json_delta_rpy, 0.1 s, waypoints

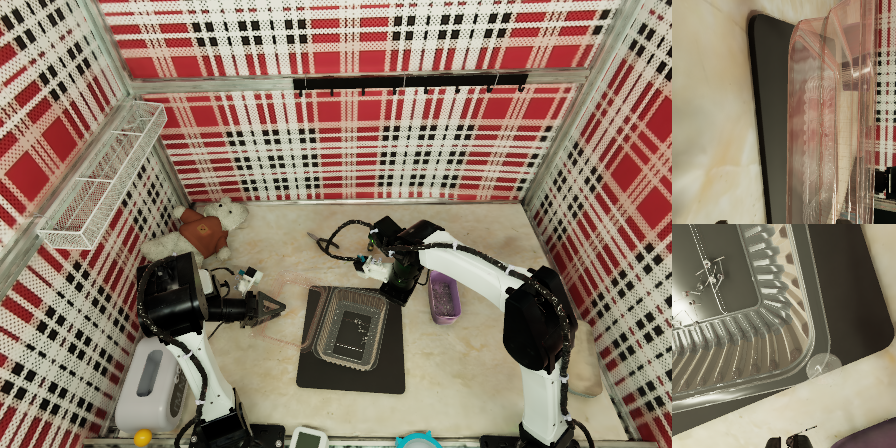R 305 -35 113, 4 8 -100, 89 -46 0, 7. L 295 261 49, 21 -90 -39, -9 -41 91, 47. Camera -148 64 899, 66 5 -75, 5 -100 -3

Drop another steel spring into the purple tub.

{"right": {"position": {"x": 18.8, "y": -36.2, "z": 1.4}, "rotation": {"roll": 1.1, "pitch": -1.4, "yaw": 2.2}, "grip": 0.05}, "left": {"position": {"x": 0.0, "y": -0.3, "z": 0.0}, "rotation": {"roll": -0.1, "pitch": 0.1, "yaw": -0.2}, "grip": 0.51}}
